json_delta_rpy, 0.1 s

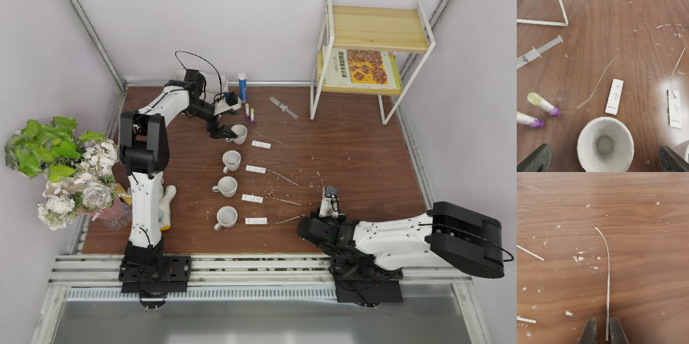R 186 -201 32, 83 -8 -55, -8 -100 3, 13. L 464 89 101, 1 -78 -63, -100 0 -1, 93. Camera -150 15 874, 48 -1 -88, -1 -100 1

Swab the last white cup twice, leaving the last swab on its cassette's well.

{"right": {"position": {"x": 0.0, "y": 0.2, "z": -2.8}, "rotation": {"roll": 0.1, "pitch": 0.2, "yaw": -0.4}, "grip": 0.14}, "left": {"grip": 1.00}}
